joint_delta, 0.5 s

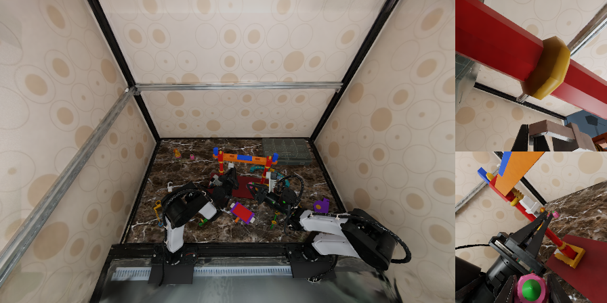R joints 43 73 14 56 -9 43, 252 -47 197, 64 77 -4, 54 -48 -70, 27. L joints -47 108 32 85 -28 -116, 352 30 186, 93 -34 11, 8 51 86, 4. Camera -126 71 897, 65 -2 -76, -2 -100 0

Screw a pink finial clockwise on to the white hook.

R500500500500500500485 L500479511453495496496
